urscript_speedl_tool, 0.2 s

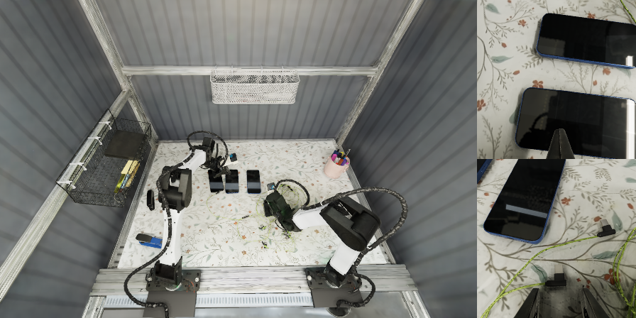R 146 877 446, -18 66 73, 97 -1 25, 39. L -58 839 592, 62 78 10, 16 0 -99, 0. Camera 894, 0 77 63, 100 1 0

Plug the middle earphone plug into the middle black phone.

speedl(in_tool([0.001, -0.002, 0.025, 0.08, -0.01, -0.07]), a=5) # right
rq_move(147) # right
speedl(in_tool([0.000, 0.000, 0.000, 0.00, 0.00, 0.00]), a=5) # left
rq_move(255) # left
